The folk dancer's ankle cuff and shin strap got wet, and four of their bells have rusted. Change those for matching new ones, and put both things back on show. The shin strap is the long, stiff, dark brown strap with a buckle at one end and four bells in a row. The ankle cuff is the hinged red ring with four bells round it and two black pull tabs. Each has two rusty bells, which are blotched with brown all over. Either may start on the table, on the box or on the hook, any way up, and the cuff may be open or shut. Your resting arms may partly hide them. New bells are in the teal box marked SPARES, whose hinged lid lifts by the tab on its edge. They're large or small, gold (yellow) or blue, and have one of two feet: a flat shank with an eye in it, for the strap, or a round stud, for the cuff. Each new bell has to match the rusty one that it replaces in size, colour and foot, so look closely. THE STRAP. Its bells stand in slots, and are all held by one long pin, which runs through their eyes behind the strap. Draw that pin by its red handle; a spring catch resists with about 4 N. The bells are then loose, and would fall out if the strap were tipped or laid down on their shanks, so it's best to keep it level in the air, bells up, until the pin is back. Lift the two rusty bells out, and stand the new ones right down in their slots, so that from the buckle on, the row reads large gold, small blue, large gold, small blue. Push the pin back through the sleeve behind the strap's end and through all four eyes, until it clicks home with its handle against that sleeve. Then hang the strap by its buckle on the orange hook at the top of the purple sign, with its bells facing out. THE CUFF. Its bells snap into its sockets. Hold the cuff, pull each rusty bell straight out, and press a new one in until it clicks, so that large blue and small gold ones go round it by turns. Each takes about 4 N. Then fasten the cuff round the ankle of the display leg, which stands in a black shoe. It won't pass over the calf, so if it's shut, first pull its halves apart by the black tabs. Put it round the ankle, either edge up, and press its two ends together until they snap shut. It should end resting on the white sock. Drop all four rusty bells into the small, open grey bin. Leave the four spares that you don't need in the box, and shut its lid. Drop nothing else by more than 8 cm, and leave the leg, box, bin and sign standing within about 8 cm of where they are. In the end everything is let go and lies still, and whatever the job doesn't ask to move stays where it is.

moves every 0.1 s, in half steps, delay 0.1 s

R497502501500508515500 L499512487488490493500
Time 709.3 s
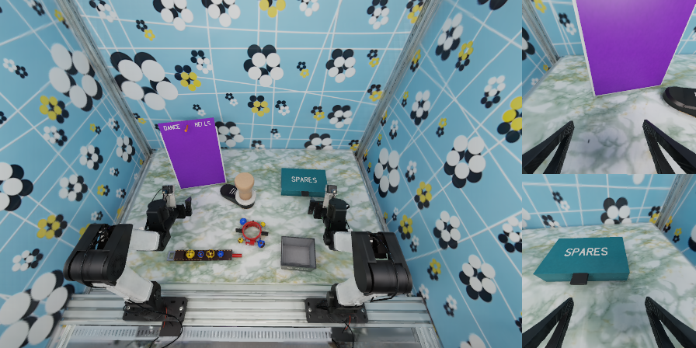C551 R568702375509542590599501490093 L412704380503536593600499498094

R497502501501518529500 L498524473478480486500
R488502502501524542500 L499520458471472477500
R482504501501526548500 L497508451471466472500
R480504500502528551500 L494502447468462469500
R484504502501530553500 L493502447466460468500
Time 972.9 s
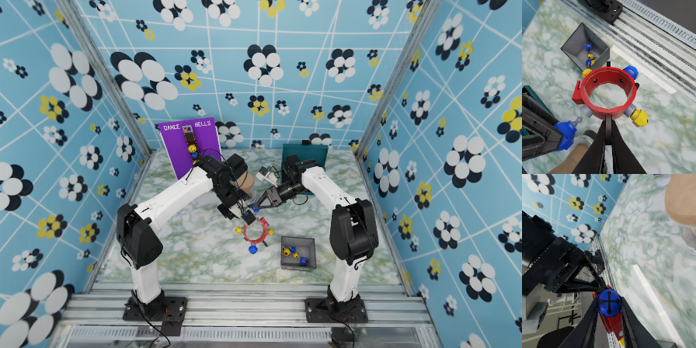C551 R497674349414546477529580552029 L489679339542587474425517436008

R498508484
R497502481
R498498480 L503498503
R501492483 L505498504
R499486487 L504498506
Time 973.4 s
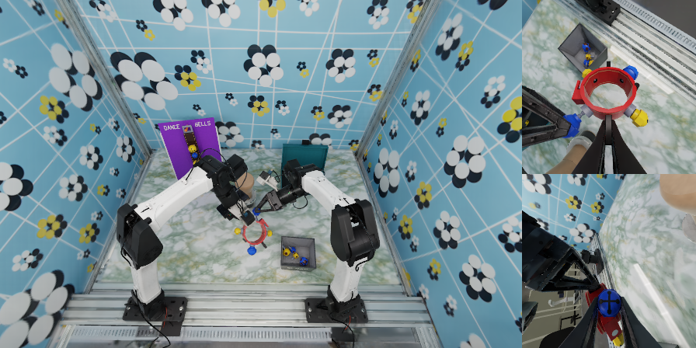C551 R497678348414546477530581550029 L488679338541587472425515436008

R498484488 L504498506
R498484488 L503498503
R498484488 L503498503
R498484488
R498484488
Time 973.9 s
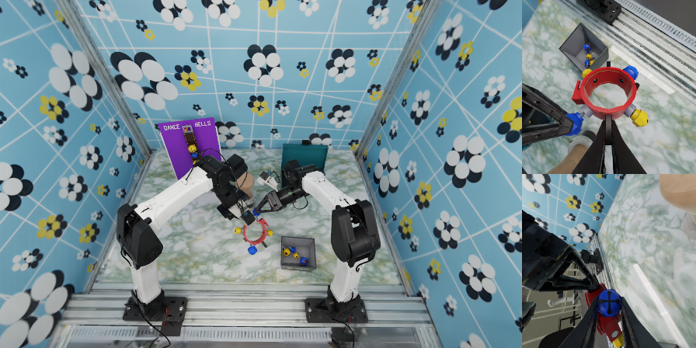C551 R497678348414546478530581551029 L489679338541587473425516436008

R496486489
R496490489
R495492491 L497504501
R495494491 L499504502
R495494491 L498506504
R494494493 L498504504
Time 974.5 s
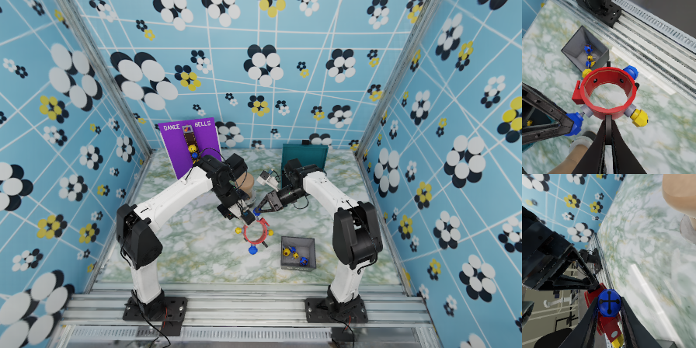C551 R497677348415548479531579553029 L489679338542587473425516436008

R496494494 L498504504
R498494495 L500504504
R498494495 L500504504
R498494495 L499504506
R497494497 L500504504
R497494497 L500504504
R497494497 L502504505
R499494497 L502504505
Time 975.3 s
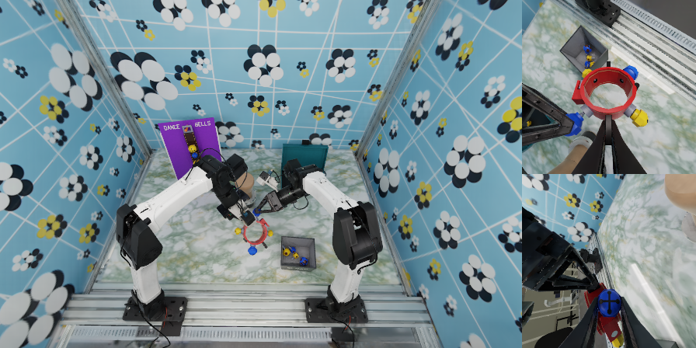C551 R497677347415548479531579553029 L489679338541587472424516436008

R499494497 L502504505
R499494497 L502504505
R499494497 L503504503
R499494497 L503504503
R500494504 L503504503
R501494509500500500490 L503504503
R502494516503500499490 L503504503
R503492523 L502504505
R501494522 L502504505
R499496522 L500506504
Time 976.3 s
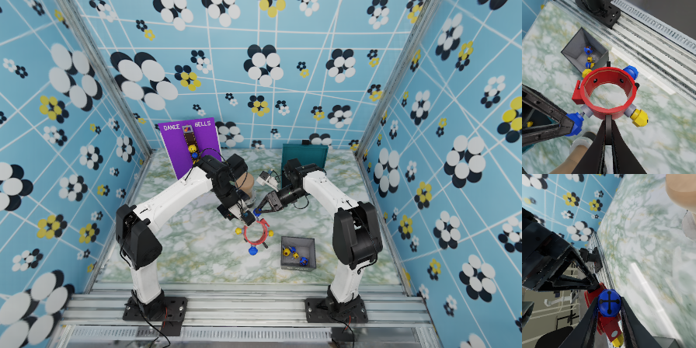C551 R498676347416549478532579553029 L489678337542586473424517437008

R500500520 L498508504
R499500522 L498510504
R499500522 L498510504
R498500521 L498510504
R498500519 L497510501
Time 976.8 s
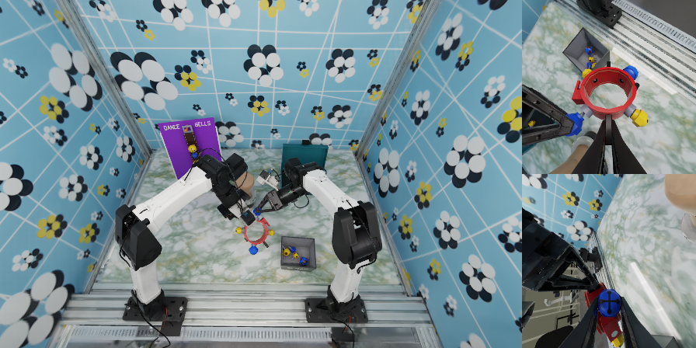C551 R498676347416549478532579553029 L489678338543587474425518437008

R498500514 L496510498
R500500511 L495510496
R499500506 L493508495496500505493
R499502506 L494510493494500504493
R500502504 L494510493494500504493
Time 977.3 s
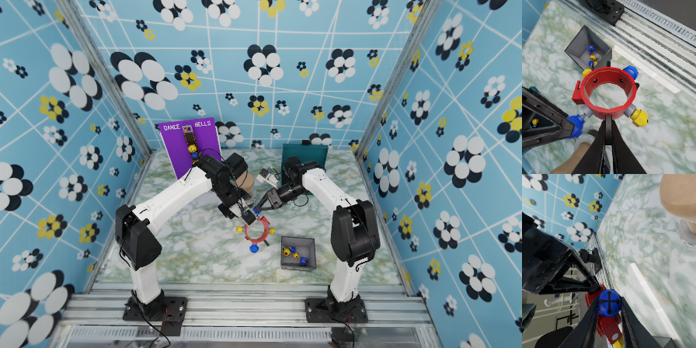C551 R498675349416549478532579553029 L490678339543587475425520437008

R500502504 L494508493494500504493
R504504502 L492508492496500505493
R508518501502502490490 L495498491
R513530506505502483490 L498480484
R512532507506502481490 L500474485496502494493
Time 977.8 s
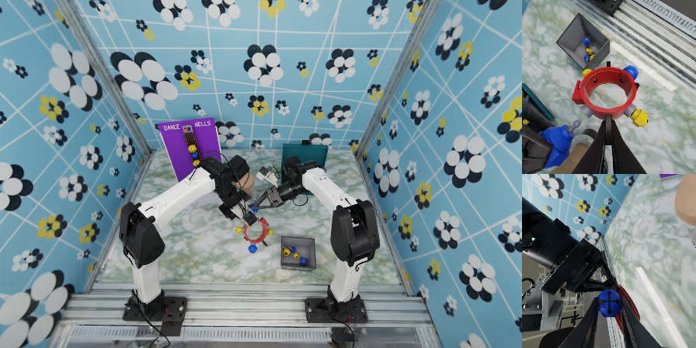C551 R496672349412541477525582551029 L489682341539589476424516437008

R512530507506502481490 L502474486496502494493
R512530507505502483490 L502474486496502494493
R510526507506502485490 L506474492499502493493
R509520504505500489490 L507478494501500492493
R506516502503500493490 L503484497502500494493
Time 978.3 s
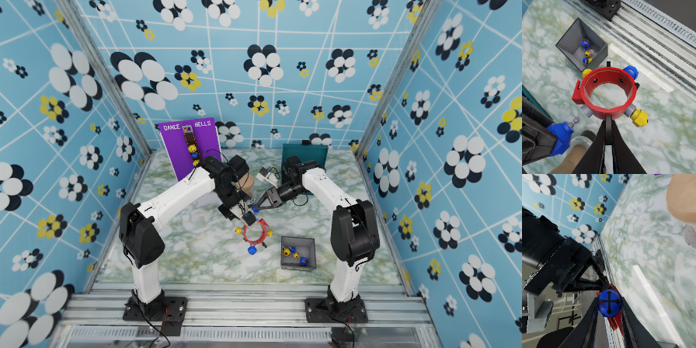C551 R497674349414547478530580553029 L489681339540588473424515437008

R504510500 L503490499
R501506498
L502504501
L502506501
L501506503
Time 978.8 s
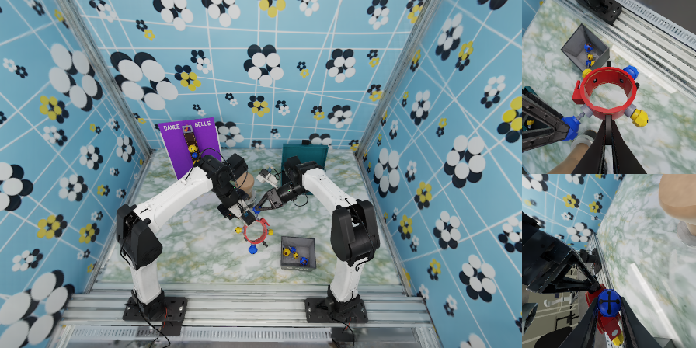C551 R498676349415549479532579553029 L489679338541587474424517437008

L501506503
L502504501
L502504501
L502504501
L499504502
L499504502
L499504502
R500494504 L500504500
R501490509 L500504500
R501492509 L500504500
R499490508 L499504502
R499494508 L499504502
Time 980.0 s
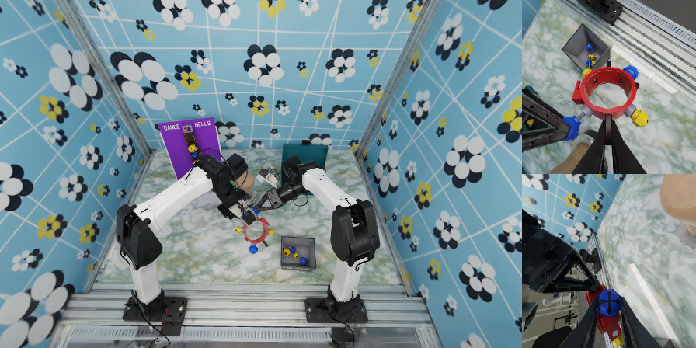C551 R497675349415549479531578554029 L489679339542587474425517436008

R499496506 L499504502
R499496506 L500504500
R499496508 L500504500
R499498508 L499504502
R498500506 L499504502
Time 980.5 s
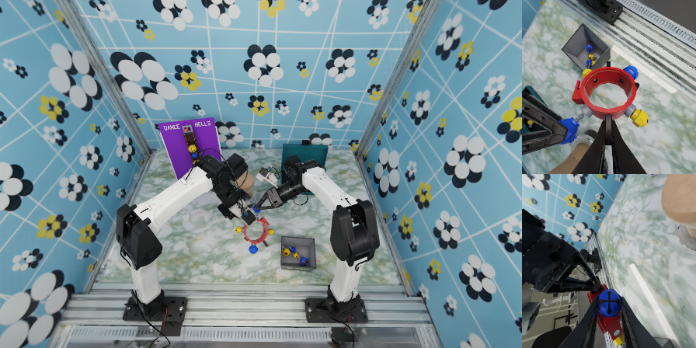C551 R497674350415549478531578555029 L489679339542587474425517436008

hold
hold
hold
hold
hold
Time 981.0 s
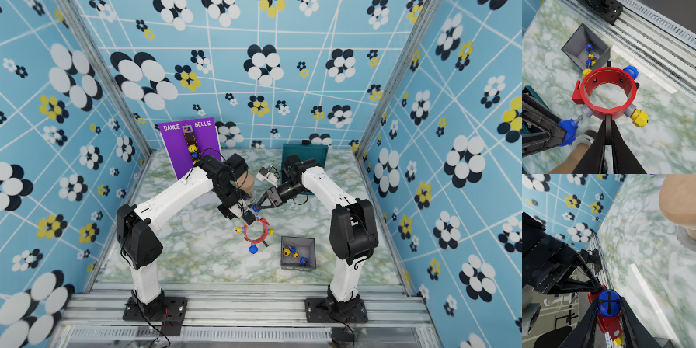C551 R497675350415548478531578554029 L489679339542587474425517436008

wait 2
R499494493495500502490
R496488485491500507490
R496488485491500505490
R497492488492500503490
R500496489
R499498491
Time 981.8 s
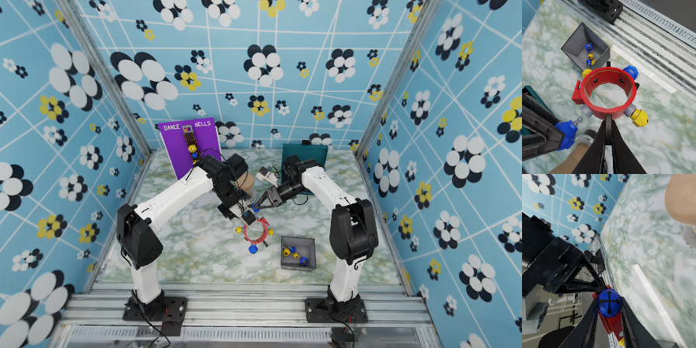C551 R497673349414546477529581551029 L489679339541587474425517436008

R499498491
R499498493
R501498494
R502500496
R502500496
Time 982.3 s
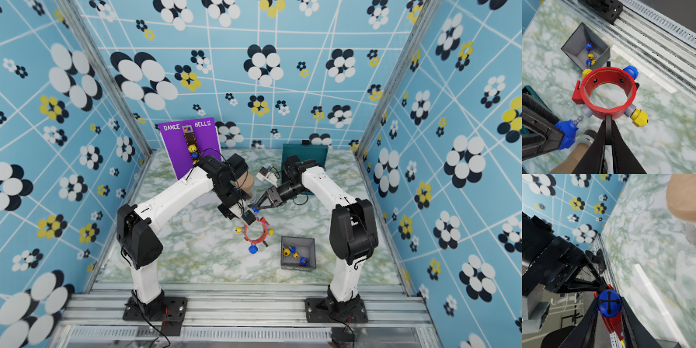C551 R497673349414545476529581550029 L489679339541587474425517436008

hold
hold
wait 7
R499500497
R497502497504500502490
R499504493
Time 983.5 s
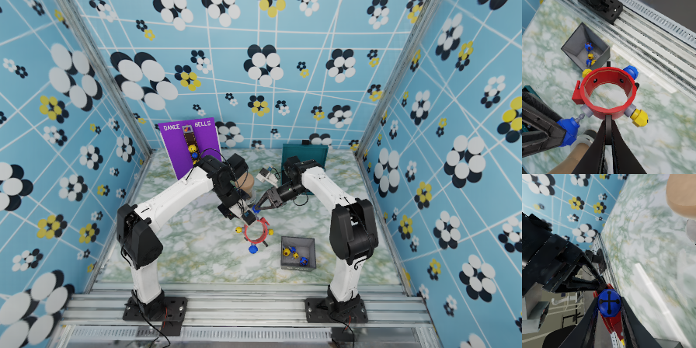C551 R497674348414545476529582549029 L489679339541587474425517436008

R499504493
R497504492
R496504494
R497502497
R497502497
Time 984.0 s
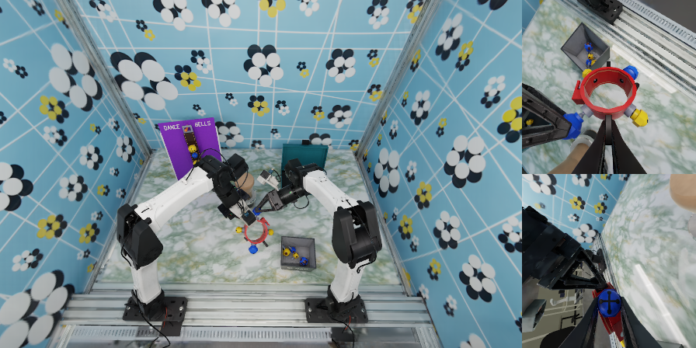C551 R497675347413544477528582550029 L489679339541587474425517436008

R497502497
R497502497
R497502497
R497502497
R497502497
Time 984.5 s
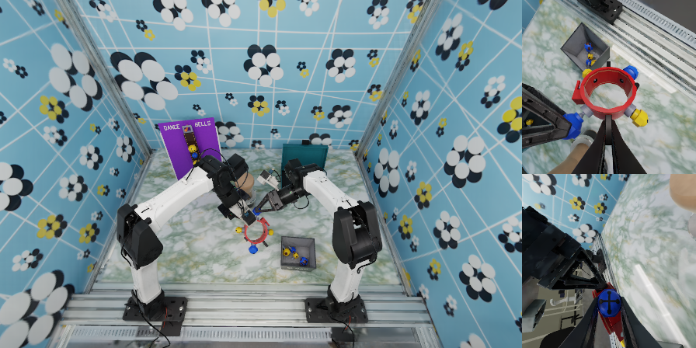C551 R497675347413544477528582550029 L489679339541587474425517436008

hold
hold
hold
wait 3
R499504497496502498490
R497508492494502499490
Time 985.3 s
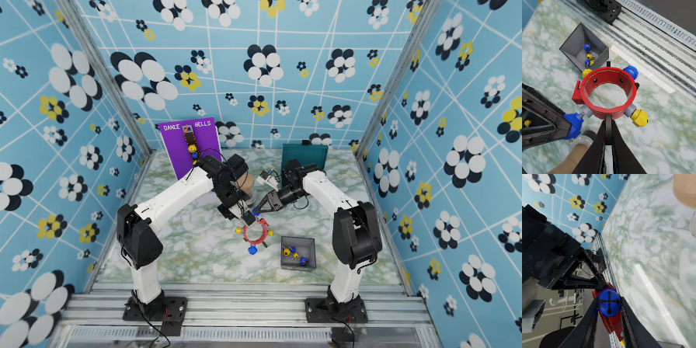C551 R497675346414545477529581551029 L489679338541587473424516436008

R496514485489502500490
R493520475485500500490
R493524471480500500490
R493524471480500500490 L503496503
R494528465479500498490 L503494508
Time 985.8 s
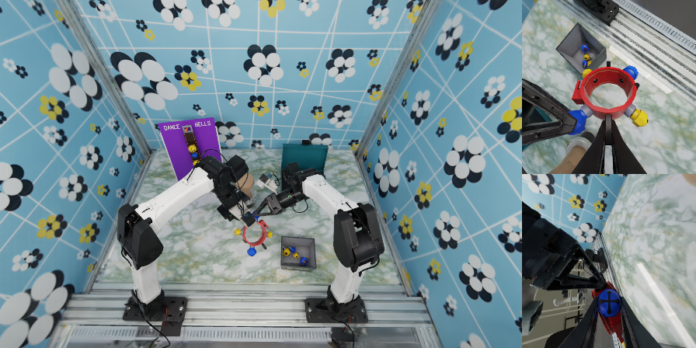C551 R496677344413543476529584547029 L488680337539588472424513436008

R495534456478498495490 L506494511505500493493
R497532462479498493490 L508492517508500492493
R499528467480498491490 L509490519508498492493
R499526471481496489490 L510490522510498491493
R499526471481496489490 L510490522510498491493
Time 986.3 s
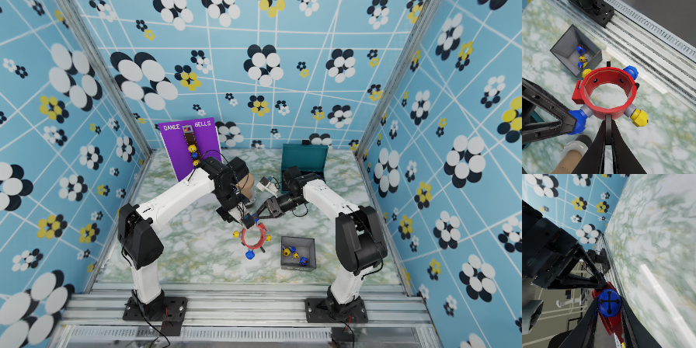C551 R496678342411540476527585544029 L488681335537587469423510437008

R501522477485494489490 L510490522510498491493
R504520480490494489490 L510490522509498493493
R506512492496494489490 L510490522509498493493
R506504501499494491490 L509490519508498492493
R507496509501496492490 L508490517508498492493
R504492515502496496490 L507492509506500496493
